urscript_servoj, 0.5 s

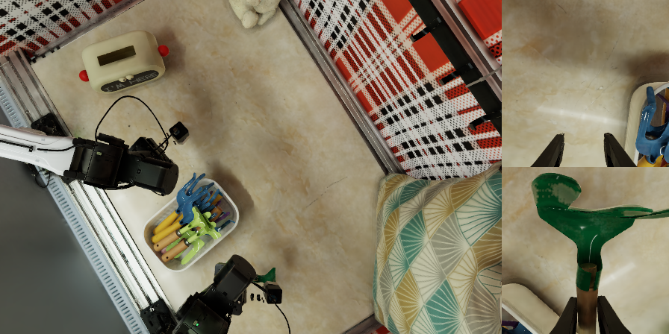R joints 20 79 59 -58 13 53, 267 -247 111, 25 -14 -96, -57 -82 -3, 17. L joints -45 94 76 -63 -12 -55, 260 93 125, 26 3 -97, 18 -98 1, 35. Camera 401 -72 892, 3 5 -100, 85 -52 0
servoj([0.3546, 1.3775, 1.0224, -1.0182, 0.2232, 0.9326]) # right
rq_move(206) # right
servoj([-0.7898, 1.6479, 1.3315, -1.0948, -0.2055, -0.9633]) # left
rq_move(152) # left

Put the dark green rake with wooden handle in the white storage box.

servoj([0.6144, 1.3220, 1.3641, -1.3795, 0.2669, 0.9199]) # right
rq_move(255) # right
rq_move(149) # left
